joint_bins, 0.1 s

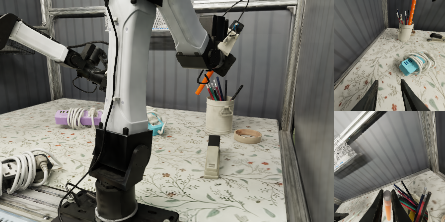R joints -13 99 56 39 -15 30, 515 -371 249, 100 4 -8, 0 -86 -51, 14. L joints -20 137 108 -8 45 29, 537 -12 122, 29 -85 -43, -95 -32 -2, 44. Camera -300 -512 298, 90 35 -26, 36 -93 0

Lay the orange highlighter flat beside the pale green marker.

135 129 127 128 134 136 23 126 128 127 134 128 124 122
